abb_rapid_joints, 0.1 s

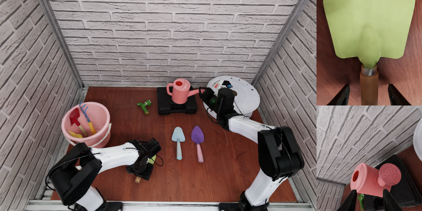R joints 13 101 61 26 -6 51, 517 -171 215, 92 30 -25, 0 -64 -77, 37. L joints -46 88 44 -45 0 -26, 158 138 20, 0 0 -100, -36 -93 0, 56. Camera -124 69 885, 63 -1 -78, 0 -100 2
T_ROB_R: MoveAbsJ [13.3,100.8,60.9,26.0,-5.8,51.2], vmax, fine, tool0;
T_ROB_R: g_MoveTo 37.1;
T_ROB_L: MoveAbsJ [-46.2,88.3,43.9,-45.1,-0.2,-25.5], vmax, fine, tool0;
T_ROB_L: g_MoveTo 56.4;

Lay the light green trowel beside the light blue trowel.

T_ROB_R: MoveAbsJ [13.2,100.8,60.9,26.1,-6.0,51.1], vmax, fine, tool0;
T_ROB_R: g_MoveTo 37.4;
T_ROB_L: g_MoveTo 52.2;
